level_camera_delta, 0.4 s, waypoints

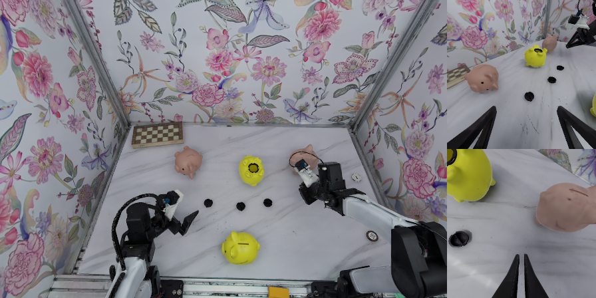R 291 807 481, -20 75 63, 86 -18 49, 8. L -141 761 384, 62 30 73, 75 7 -66, 94. Camera 884, -1 77 64, 100 1 0

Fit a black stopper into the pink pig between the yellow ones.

R438513478463461472499 L573486424494564501500
